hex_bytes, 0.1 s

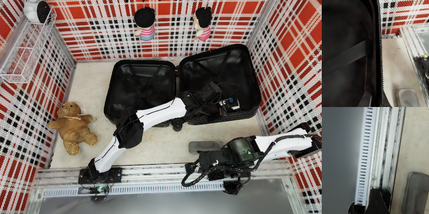R 161 782 149, -36 93 -7, -17 1 98, 0. L 291 743 388, 81 59 -1, -4 4 -100, 6. Camera 930, 0 86 50, 100 1 0

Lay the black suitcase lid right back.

800800800800800800FFF8167ED7FD81481081CF33
